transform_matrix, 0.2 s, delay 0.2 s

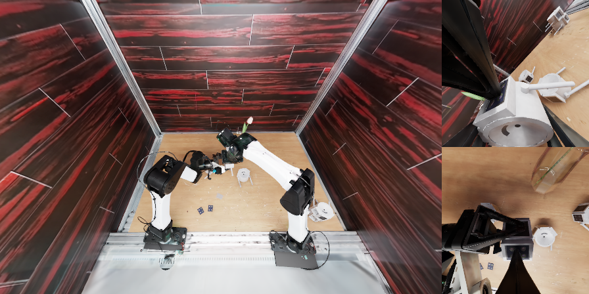R 342 4 187, 32 13 -94, 17 -98 -8, 0. L 361 8 137, 22 -98 -3, -60 -11 -79, 72. Camera -58 26 795, 63 4 -78, 5 -100 -1
right matrix: 0.932 0.167 0.321 0.342 0.132 -0.983 0.127 0.004 0.337 -0.076 -0.939 0.187; gripper: 0.000
left matrix: -0.768 -0.602 0.219 0.361 -0.193 -0.108 -0.975 0.008 0.611 -0.791 -0.033 0.137; gripper: 0.072

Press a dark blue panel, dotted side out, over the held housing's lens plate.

right matrix: 0.935 0.200 0.291 0.353 0.141 -0.967 0.213 0.006 0.324 -0.158 -0.933 0.158
left matrix: -0.791 -0.572 0.217 0.361 -0.179 -0.122 -0.976 0.008 0.585 -0.811 -0.006 0.149; gripper: 0.031
